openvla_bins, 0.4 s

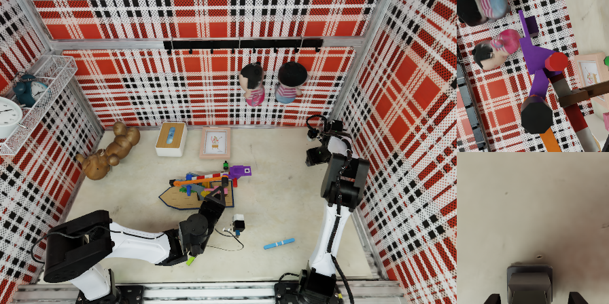R 374 36 1068, -8 31 95, 97 -21 15, 44. L -32 136 791, 33 -66 67, -27 62 74, 42. Camera 879, -1 -64 -77

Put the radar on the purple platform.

128 128 128 128 128 128 119 128 128 128 128 128 128 115
